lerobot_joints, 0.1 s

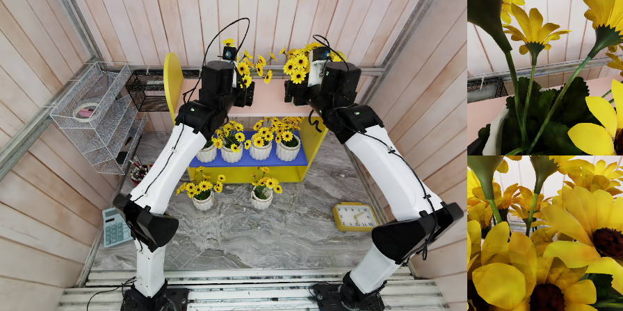R joints 20 102 117 -25 13 1, 517 -164 464, 98 11 -19, 11 -99 0, 94. L joints -31 117 138 -33 -16 -3, 519 46 462, 95 -25 -20, -26 -97 -1, 93. Camera -50 61 802, 63 -1 -77, -2 -100 0
{"right_j1.pos": 20.1, "right_j2.pos": 102.3, "right_j3.pos": 116.6, "right_j4.pos": -24.9, "right_j5.pos": 13.2, "right_j6.pos": 1.3, "right_grip.pos": 100, "left_j1.pos": -30.7, "left_j2.pos": 116.9, "left_j3.pos": 137.8, "left_j4.pos": -32.9, "left_j5.pos": -15.7, "left_j6.pos": -2.7, "left_grip.pos": 99}

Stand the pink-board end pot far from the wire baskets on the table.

{"right_j1.pos": 20.1, "right_j2.pos": 102.3, "right_j3.pos": 116.6, "right_j4.pos": -24.9, "right_j5.pos": 13.2, "right_j6.pos": 1.3, "right_grip.pos": 100, "left_j1.pos": -30.7, "left_j2.pos": 116.5, "left_j3.pos": 137.4, "left_j4.pos": -32.3, "left_j5.pos": -15.8, "left_j6.pos": -2.8, "left_grip.pos": 100}
